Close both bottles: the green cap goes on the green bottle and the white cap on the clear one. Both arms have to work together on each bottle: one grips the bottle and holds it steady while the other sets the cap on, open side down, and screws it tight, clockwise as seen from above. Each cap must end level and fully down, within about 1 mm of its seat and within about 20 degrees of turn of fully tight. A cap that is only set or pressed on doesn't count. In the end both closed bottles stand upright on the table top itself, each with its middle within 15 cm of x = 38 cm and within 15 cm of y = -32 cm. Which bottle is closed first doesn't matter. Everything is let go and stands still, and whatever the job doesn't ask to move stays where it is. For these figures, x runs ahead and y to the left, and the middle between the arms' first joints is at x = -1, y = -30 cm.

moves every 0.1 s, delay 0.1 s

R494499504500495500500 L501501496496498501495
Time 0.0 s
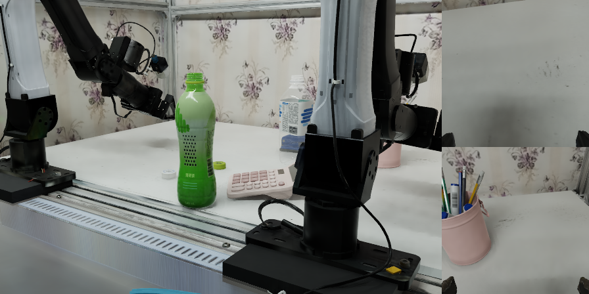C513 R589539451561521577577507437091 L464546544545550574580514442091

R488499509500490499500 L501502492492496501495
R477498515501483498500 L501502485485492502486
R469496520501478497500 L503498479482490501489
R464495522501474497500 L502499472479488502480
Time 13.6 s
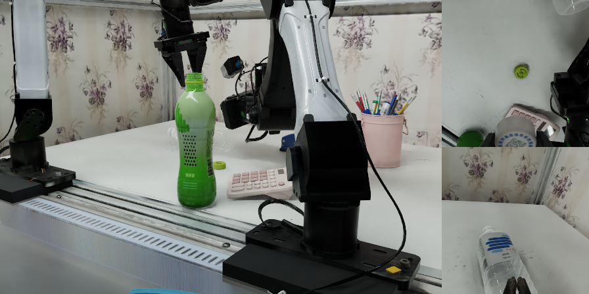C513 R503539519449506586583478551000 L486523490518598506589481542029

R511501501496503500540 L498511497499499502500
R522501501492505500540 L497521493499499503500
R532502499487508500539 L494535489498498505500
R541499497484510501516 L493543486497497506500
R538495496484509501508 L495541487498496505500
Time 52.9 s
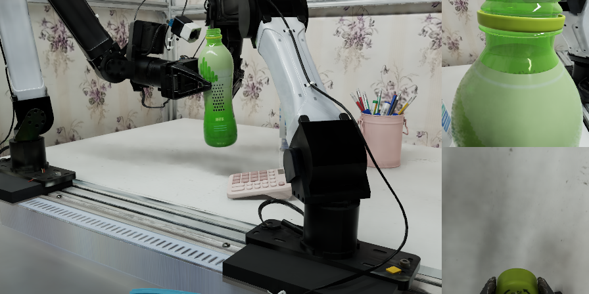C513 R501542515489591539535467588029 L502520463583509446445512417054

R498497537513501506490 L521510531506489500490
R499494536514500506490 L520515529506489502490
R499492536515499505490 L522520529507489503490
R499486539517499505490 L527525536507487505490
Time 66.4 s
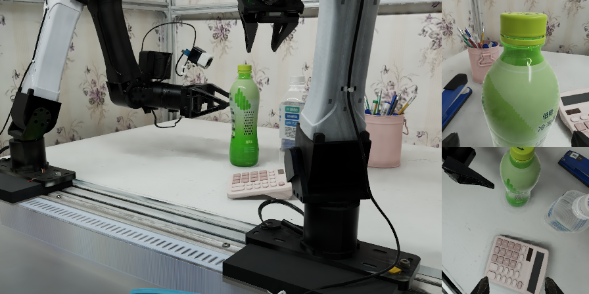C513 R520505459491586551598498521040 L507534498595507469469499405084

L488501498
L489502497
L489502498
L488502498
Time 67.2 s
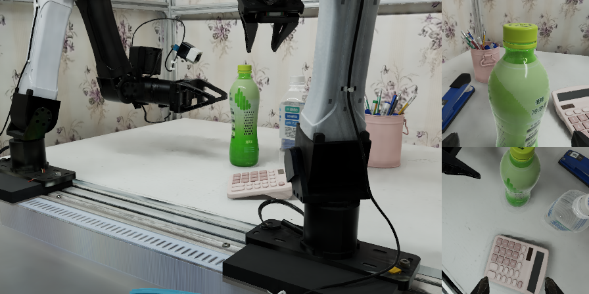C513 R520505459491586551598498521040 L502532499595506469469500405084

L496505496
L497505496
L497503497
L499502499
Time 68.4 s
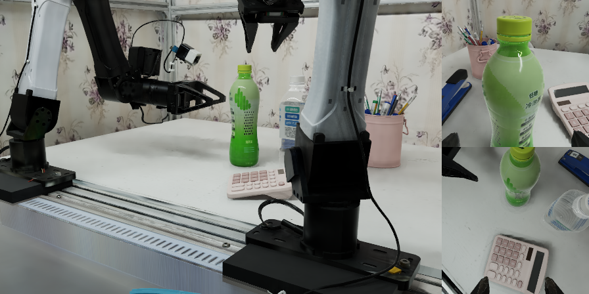C513 R520505459491586551598498521040 L501533498594508468468499405084

hold
hold
hold
hold
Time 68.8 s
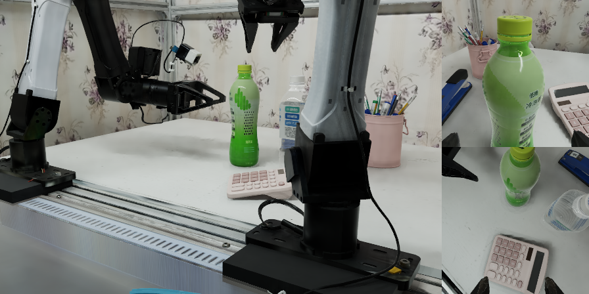C513 R520505459491586551598498521040 L501533498595508468468499405084

hold
hold
hold
hold
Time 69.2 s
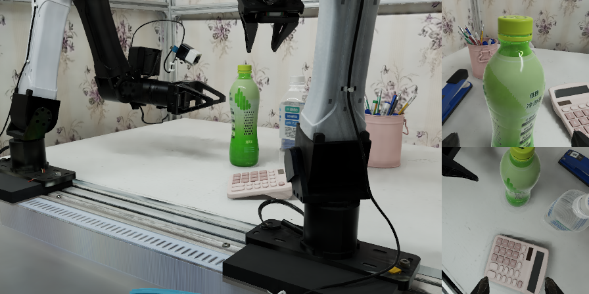C513 R520505459491586551598498521040 L501533498595508469469499405084

done
